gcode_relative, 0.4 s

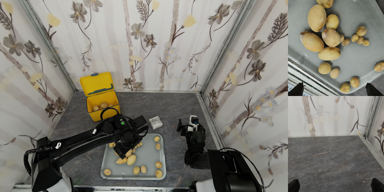R 366 -327 131, 98 -10 -15, -10 -100 1, 95. L 190 21 152, 2 -4 -100, 73 -68 5, 84. Camera -44 -50 803, 68 0 -73, 1 -100 1

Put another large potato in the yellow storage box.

T1 G91 G1 X0.0 Y0.0 Z0.0 A0.0 B0.0 C0.0 S94.8
T2 G91 G1 X-5.5 Y-4.5 Z-0.8 A-0.2 B0.1 C0.9 S85.3
